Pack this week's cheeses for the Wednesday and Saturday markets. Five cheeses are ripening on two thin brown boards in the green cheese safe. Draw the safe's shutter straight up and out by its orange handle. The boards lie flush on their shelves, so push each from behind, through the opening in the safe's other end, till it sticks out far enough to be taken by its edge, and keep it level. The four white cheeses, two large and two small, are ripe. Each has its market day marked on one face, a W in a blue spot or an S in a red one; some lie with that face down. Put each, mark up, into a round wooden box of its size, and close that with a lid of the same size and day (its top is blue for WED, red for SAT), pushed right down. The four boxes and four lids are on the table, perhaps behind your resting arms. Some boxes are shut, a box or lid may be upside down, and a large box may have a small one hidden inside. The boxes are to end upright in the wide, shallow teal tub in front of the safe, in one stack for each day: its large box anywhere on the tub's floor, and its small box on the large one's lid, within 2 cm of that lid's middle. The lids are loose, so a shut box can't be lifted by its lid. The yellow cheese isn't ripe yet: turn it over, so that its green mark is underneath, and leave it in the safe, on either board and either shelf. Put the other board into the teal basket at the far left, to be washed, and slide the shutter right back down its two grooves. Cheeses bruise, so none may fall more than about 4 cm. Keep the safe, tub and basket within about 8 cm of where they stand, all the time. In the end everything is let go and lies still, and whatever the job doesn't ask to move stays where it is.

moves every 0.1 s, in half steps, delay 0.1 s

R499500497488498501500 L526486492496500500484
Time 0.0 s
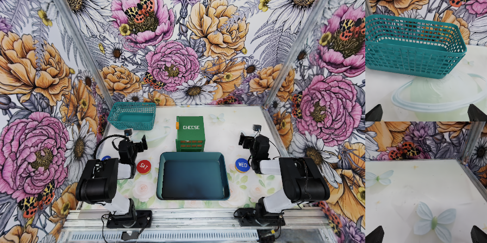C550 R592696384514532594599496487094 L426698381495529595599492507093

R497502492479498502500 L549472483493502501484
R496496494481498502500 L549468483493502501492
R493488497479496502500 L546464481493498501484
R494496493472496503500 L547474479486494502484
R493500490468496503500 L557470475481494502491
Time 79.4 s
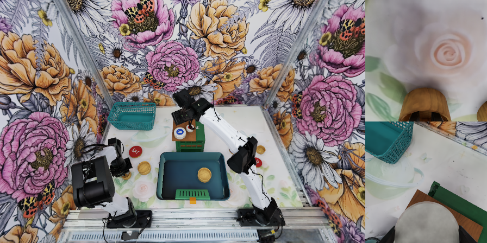C550 R490667392470579553587500549063 L414723335501600498587500549013

hold
L499498497
L499498497
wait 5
R506494487492500507490 L501486498
R510488474484500515490 L501472498
R515480456475500526490 L500446500
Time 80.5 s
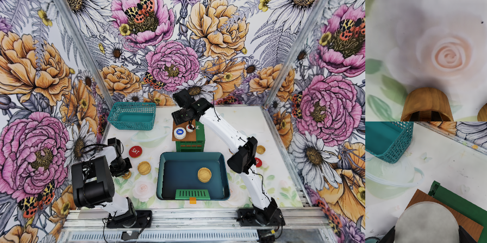C550 R491667391470580552587502549063 L414722335501600498587500549012

R519462443469502534490 L499422506
R519444434468502542490 L517414506514506498500
R514438431468500547490 L536422499522510495500
R508448429463500547490 L563438491529516489500
R502456433463498547490 L580450493535522485500
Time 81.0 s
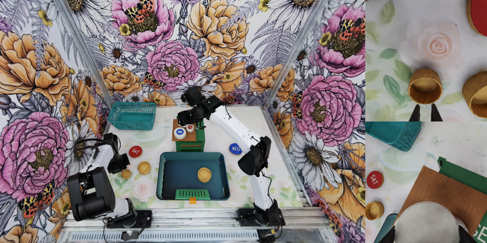C550 R497664382456583536586526544063 L415709336499600506588498547012

R499464434463498547490 L590462490539524482500
R502470433463498547490 L592464496541524481500
R502468433462498549490 L591462504544524480515
R498464436466496550490 L588460509544522480515
R498468437466496550490 L586458513547520479523
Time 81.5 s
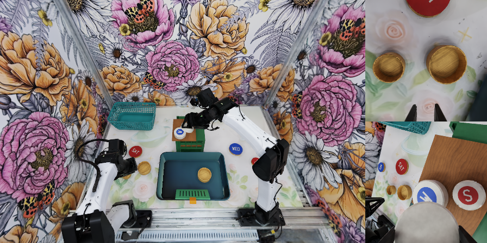C550 R501663370438577517577555531063 L430701332509595529594483529023

R496474437466496550490 L587454516548520480515
R498480437465496552490 L587452516549520478523
R498482437465496552490 L587450517549518478516
R499484440467494553490 L586448519550518477523
R499486440467494553490 L585446521550516477516
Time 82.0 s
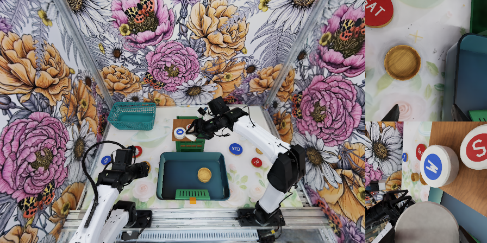C550 R504665359421562502562578512063 L446695330524583550595470505060

R499488440469494554490 L581442524552514477523
R500488441469494554490 L580438523554512478516
R500484441470494552490 L579434525554512478508
R503482444472492553490 L576428526555510476500
R503478451476492548490 L576424526556510473500
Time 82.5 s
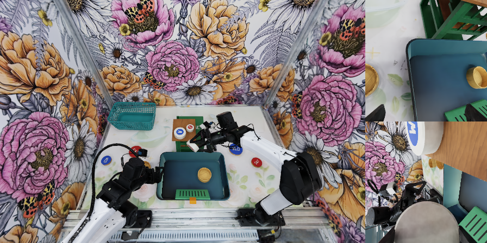C550 R507671348408539492540591489063 L463689329541565564591464479087

R502474457480492544490 L579420525559510472500
R497464472491492533490 L580416523558510469500
R497460483500492524490 L580408521558512469500
R496460489507492519490 L580404521559512467500
R499470487505494513490 L578406516558514469500
